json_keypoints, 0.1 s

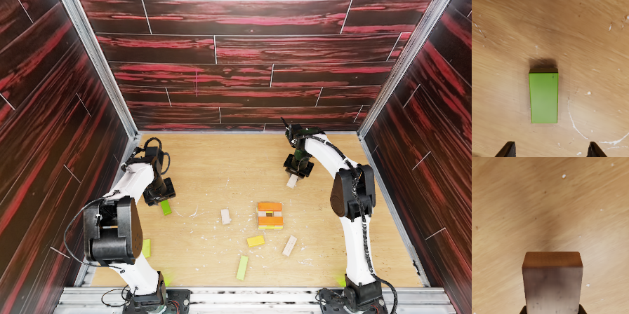R 435 -182 66, 0 0 -100, -50 -87 0, 29. L 322 329 80, 8 3 -100, 42 -91 1, 49. Camera -109 62 881, 62 0 -78, 0 -100 0
{"right": {"points": [435.3, -181.4, 185.9, 447.4, -160.4, 65.9, 422.8, -203.0, 66.0]}, "left": {"points": [312.3, 325.4, 199.8, 336.7, 297.1, 80.6, 308.0, 360.0, 79.8]}}

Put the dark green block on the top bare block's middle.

{"right": {"points": [435.3, -181.5, 186.0, 444.5, -165.3, 65.9, 425.5, -198.1, 66.0]}, "left": {"points": [307.6, 327.3, 197.7, 331.1, 300.3, 78.0, 301.6, 363.5, 78.2]}}
